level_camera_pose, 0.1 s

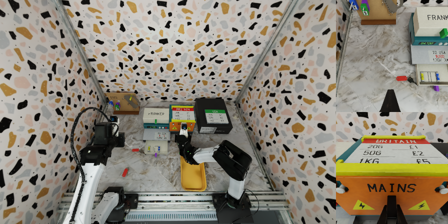R 108 792 495, 2 24 97, 100 0 -2, 12. L -247 656 366, 0 71 70, 100 0 0, 0. Camera 905, 1 78 63, 100 -2 0
R527698374502524597600500498012 L438664342500571570600500500000

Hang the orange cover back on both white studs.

R527698374502524597600500498000
